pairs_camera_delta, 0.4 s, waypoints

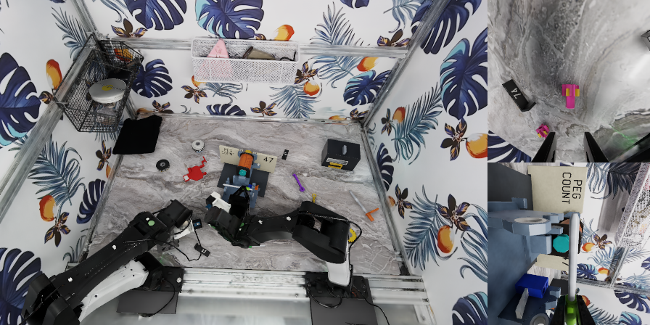R -2 99 911, 19 -69 70, 2 -71 -70, 10. L -259 246 872, -16 27 95, 29 93 -21, 26. Camera 936, 2 -56 -83

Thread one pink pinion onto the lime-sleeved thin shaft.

R: position x=+2 y=-10 z=-12 rotation rx=+2.3 ry=-0.6 rz=+2.3 grip=-10 | L: position x=+0 y=+0 z=+0 rotation rx=-0.1 ry=+0.0 rz=+0.1 grip=-1
